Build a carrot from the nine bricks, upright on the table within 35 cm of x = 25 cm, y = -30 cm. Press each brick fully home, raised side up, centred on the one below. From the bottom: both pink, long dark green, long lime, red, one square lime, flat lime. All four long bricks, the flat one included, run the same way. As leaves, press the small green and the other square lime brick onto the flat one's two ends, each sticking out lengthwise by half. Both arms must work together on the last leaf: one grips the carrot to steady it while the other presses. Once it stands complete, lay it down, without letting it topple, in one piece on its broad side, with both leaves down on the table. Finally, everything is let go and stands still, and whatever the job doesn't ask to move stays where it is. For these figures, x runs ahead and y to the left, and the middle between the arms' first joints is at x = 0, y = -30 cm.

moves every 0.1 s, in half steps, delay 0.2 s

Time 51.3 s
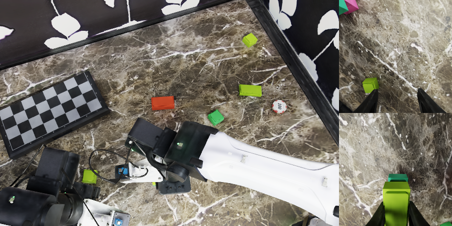C567 R492674284486599500490498600030 L451672266519598506479510403056

R498502506500506496490
R498502506500504496490
R498502506
R500502504
R503502503
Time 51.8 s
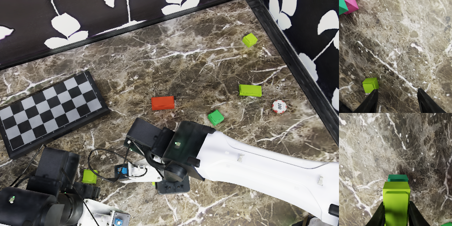C567 R491674284486599500491499600030 L451672266519598506479510403056

R503500503
hold
hold
hold
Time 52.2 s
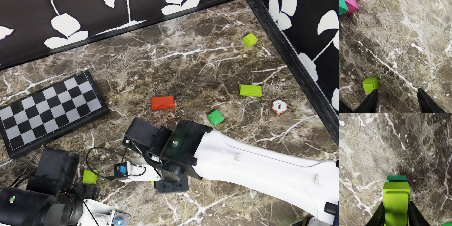C567 R491674284487599500492499600030 L451672266519598506479510403056

hold
R501506503
R503510503
R504510501
R506510500
R504510500
R504510500
R505510498
R505510498
R505510498
R503506499
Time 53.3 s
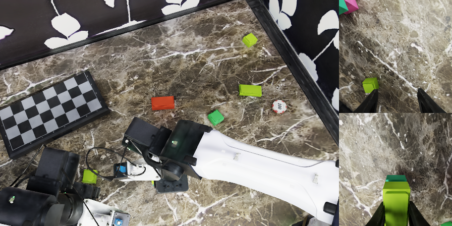C567 R492675284488599500492499600031 L451672266519598506479510403056

R503504499
R503504499
R503502499
R503502499
R505502498
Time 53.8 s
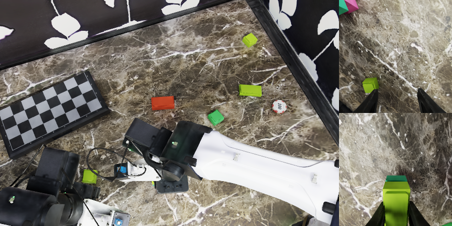C567 R492676284487599501492498600031 L451672266519598506479510403056

R505502498
R505502498
R503502497
R503502499
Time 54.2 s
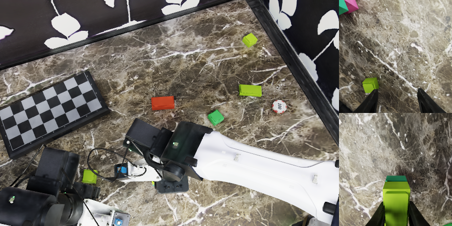C567 R492676284487599501492498600031 L451672266519598506479510403056

R503502499
R503500499
R503500499
R504500501
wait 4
R502496501
R502494501
R502494501
R502494501
R502494501
R500494500
R500492500
R500494500
R499494502
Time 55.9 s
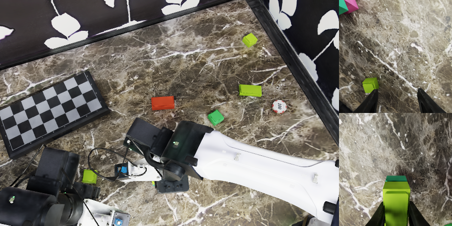C567 R492676284487599500492499600031 L451672266519598506479510403056

R497494503
R494496504
R492496505
R490496505502502505490
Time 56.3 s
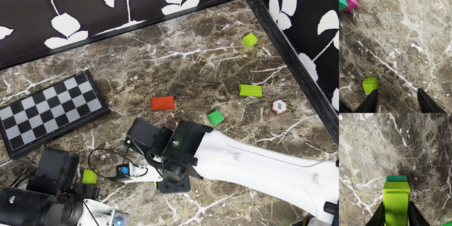C567 R493675284489599499492500600031 L451672266519598506479510403056

R490496505
R490496505
R492496504
R492496504
R492496504
R493496502
R495496502
R496498500
hold
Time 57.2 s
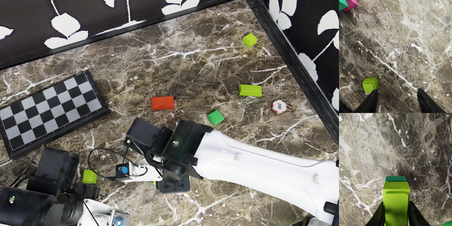C567 R492675284488599500492499600031 L451672266519598506479510403056

hold
hold
hold
R505496498
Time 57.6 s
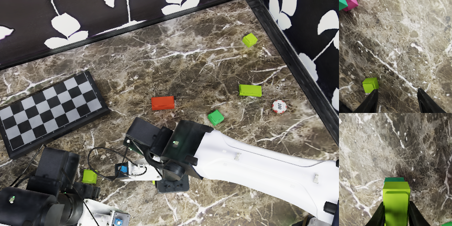C567 R492675284487599501493499600031 L451672266519598506479510403056

R510496497501498503490
R508496496
R510496497
R510500495
R510504495
R510504495
R510504495
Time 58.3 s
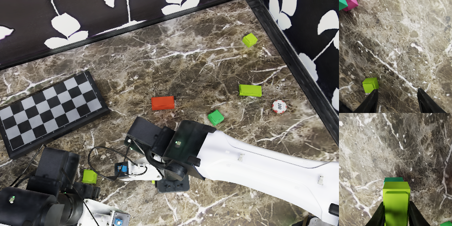C567 R492674285486599501493498600031 L451672266519598506479510403056

R510502495
R508500496
R503500499
hold
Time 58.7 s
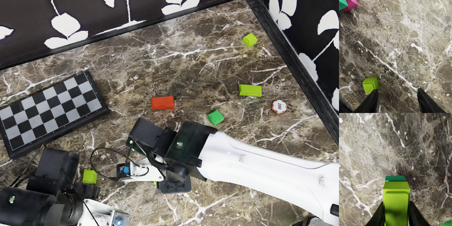C567 R493675284486599501493498600031 L451672266519598506479510403056

hold
hold
R501504498
R501508498499500497490
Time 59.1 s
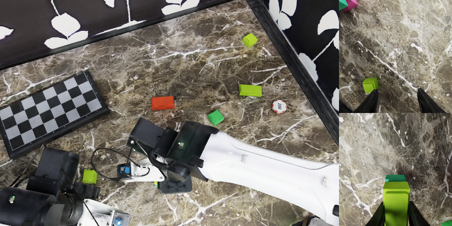C567 R493674284486599501492498600031 L451672266519598506479510403056

R501510498
R501510498497500497490
R501510498
R501510498
R501510498
R501510498
R501510498
R501510498
R501506498
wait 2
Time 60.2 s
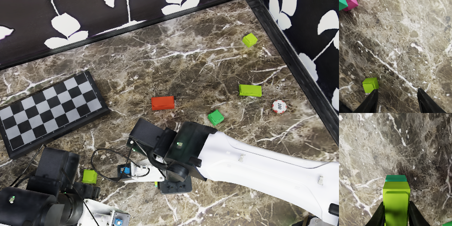C567 R493675284487599500492499600031 L451672266519598506479510403056

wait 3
R502508501
R504516501501500498490
R509524499500500496490
R514532497498500493490
R517536496497502490490
R518540496497502490490
R517540494497500490490
R517538494497500490490
R519532494498500489490
R519534494498500489490
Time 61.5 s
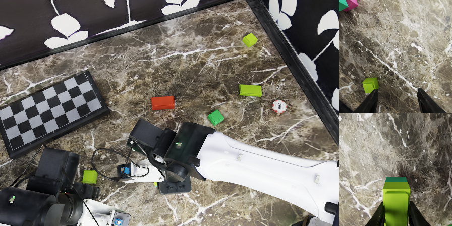C567 R493677284487599500492499600031 L451672266519598506479510403056

R519534494498500489490
R519534494498500489490
R519534494498500489490
R519532494498500489490
R519534494498500489490
R519534494498500489490
R519532494498500489490
R519532494498500489490
R519532494498500489490
R519532494498500489490
R519532494498500489490
R514514497498500493490
R507496498501500498490
R507498498501500498530
R504498501501500498530
R504498501501500498525
R502496501
R499484502505500504500
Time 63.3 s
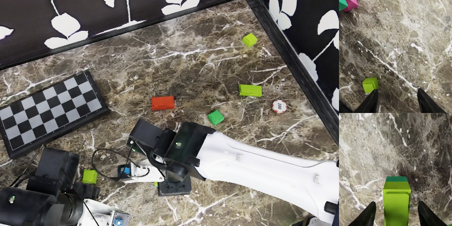C567 R493677284488599499492500600059 L451672266519598506479510403056

R497474503505500508500
R494462504508500512500
R493448506511500517500
R496432505512500519500
R499424504513500522500
R500430506509500516500
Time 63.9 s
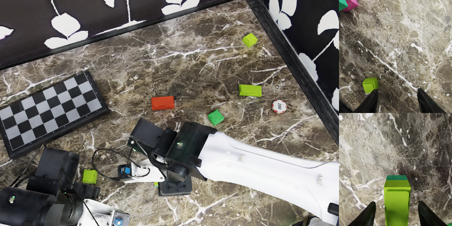C567 R493674284484599501492498600059 L451672266519598506479510403056

R500438511507500511500
R496460545504502506496
R491474576504500506500
R489498615
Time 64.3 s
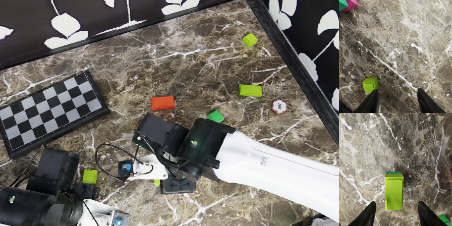C567 R493666286479598504493494600058 L451672266519598506479510403056

R490522635503498499500
R491530644501494498500
R488530645501492498500
R486526644503492499500
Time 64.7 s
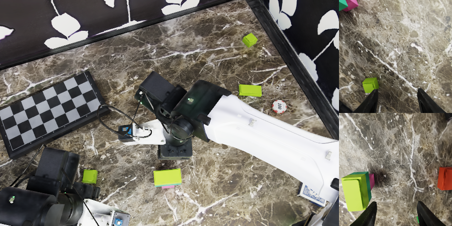C567 R492669308481598505497494600056 L451672266519598506479510403056

R485528642502492501500
R486530618504492501500
R486534595504492501500
R490532550502492501500
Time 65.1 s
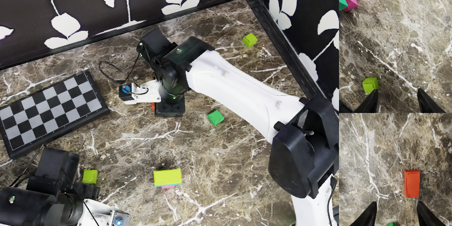C567 R489676335481598508497491600056 L451672266519598506479510403056

R493530519499494502500
R494518500499494502500
R493506497
R493506497
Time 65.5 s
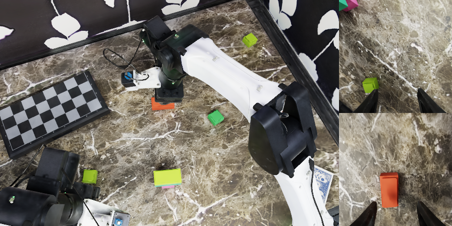C567 R490681341482598507495492600056 L451672266519598506479510403056

R493506497
R493506497
R493504497
R494504498
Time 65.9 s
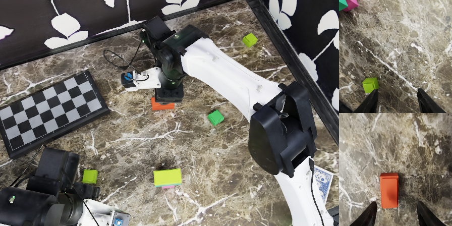C567 R490681342482598508494491599056 L451672266519598506479510403056

R497502497
R497502497
hold
R496496499
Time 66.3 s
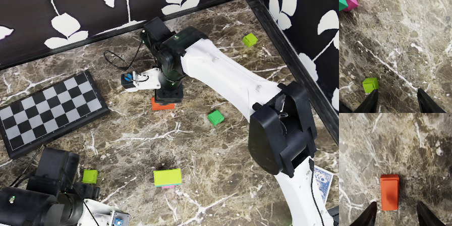C567 R490682341481598507494492599056 L451672266519598506479510403056

R498496499
R498496499
R498496499
R500496500
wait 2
R500496500
R499512497496500499500
R500526494493500495500
R502540490492500493500
R502554488488500491500
R504550489490500492500
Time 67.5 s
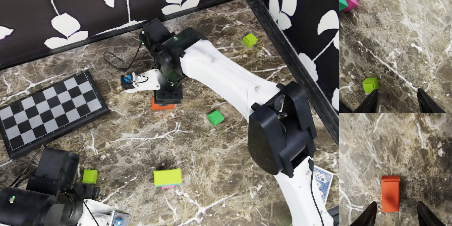C567 R489684341482598506494493600056 L451672266519598506479510403056

R505544491490500492500
R504528495493500495500
R503520497495500496500
R503512499
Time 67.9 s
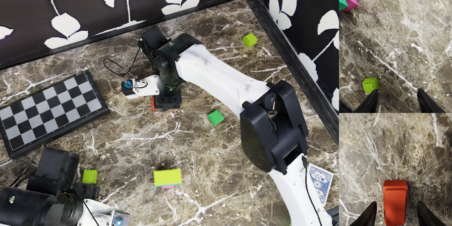C567 R489690339485599502493497600056 L451672266519598506479510403056

R502508501
R500508500498500499490
R500508500498500499490
R500508500498500499460
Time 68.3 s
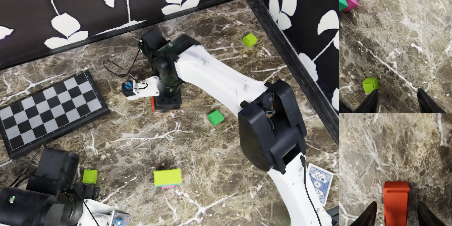C567 R489690339485599502493497600052 L451672266519598506479510403056

R500506500498500499460
R503502499499502497470
R506502496497502497471
R509484493497500497471
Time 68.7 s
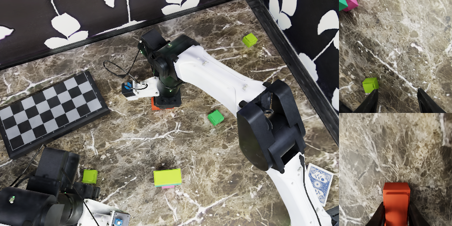C567 R489691339485599501493498600031 L451672266519598506479510403056

R510466491495500496490
R507436481498500499490
R504412472504500501490
R510406429505500504490
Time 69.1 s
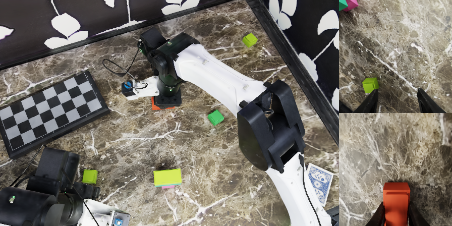C567 R489688339486599500493499600031 L451672266519598506479510403056

R510390393510502508490
R516390361509502510490
R513400357513504511490
R515422358511506511490
